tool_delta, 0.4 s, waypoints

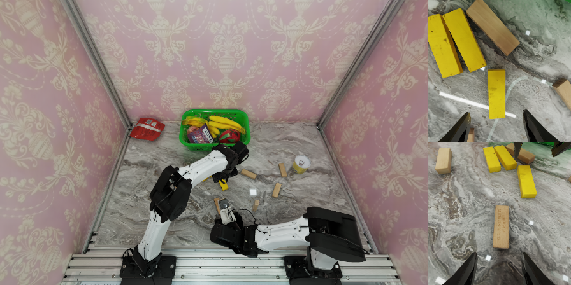R 36 843 287, -27 62 74, 94 -1 35, 52. L 35 820 463, -8 96 28, 93 -3 37, 59. Camera 897, 0 78 62, 100 0 0

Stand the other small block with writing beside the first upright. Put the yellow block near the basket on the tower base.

R505500510498504503501 L489500523503498501501
